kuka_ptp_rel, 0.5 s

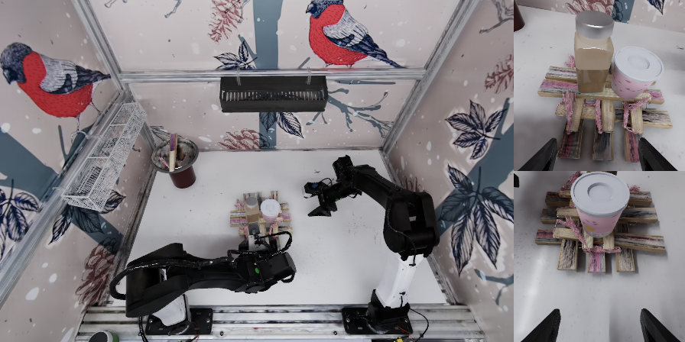R joints 8 112 82 -52 -44 -84, 365 -136 102, -2 70 -71, 100 7 4, 75. L joints -71 90 42 -15 -57 -67, 231 61 100, 88 5 -48, 11 -99 11, 75. Camera -116 55 895, 63 1 -77, 0 -100 -1

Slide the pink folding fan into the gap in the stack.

END
